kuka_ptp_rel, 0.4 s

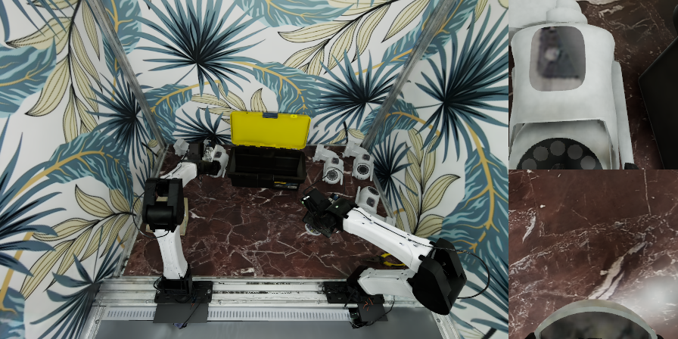R joints 38 72 50 -53 17 71, 224 -190 102, 34 -8 -94, -55 -82 -13, 62. L joints -2 116 82 -16 16 7, 521 242 84, 60 -30 -74, -30 -94 14, 33. Camera -125 58 884, 62 0 -79, 0 -100 0

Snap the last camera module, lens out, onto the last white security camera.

R: PTP_REL {A1 -3.40, A2 -2.92, A3 -2.09, A4 11.24, A5 -10.99, A6 -3.84}
R: GRIP(50.5)
L: PTP_REL {A1 0.97, A2 -5.71, A3 0.37, A4 -5.60, A5 2.64, A6 -1.00}
L: GRIP(34.0)
